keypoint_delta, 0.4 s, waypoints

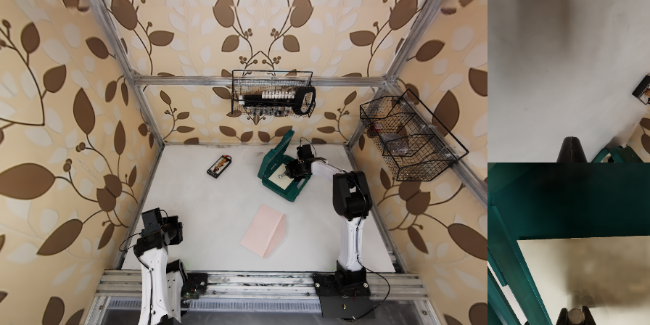R 228 864 633, -35 84 42, 45 54 -71, 11. L -262 798 323, 11 80 59, -13 -57 81, 0. Camera 893, 0 77 63, 100 0 0

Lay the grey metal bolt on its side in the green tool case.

R500500500493492510506508490 L500500500500500500500500500
